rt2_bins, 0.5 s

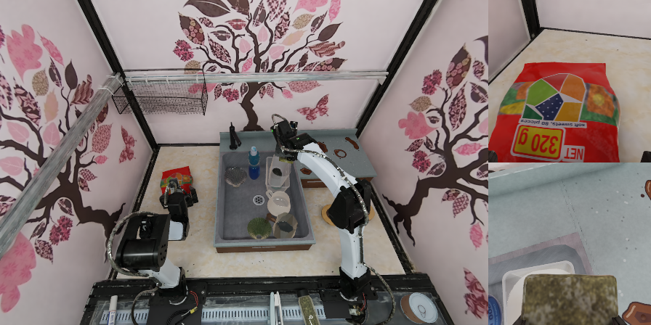R 504 -141 212, 64 -22 -73, -29 -96 3, 54. L 384 354 86, 90 29 -32, 29 -96 -4, 95. Camera -126 62 885, 64 -1 -77, -2 -100 -1

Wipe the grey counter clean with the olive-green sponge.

0 200 66 97 129 129 144 160 128 128 128 128 128 128 1
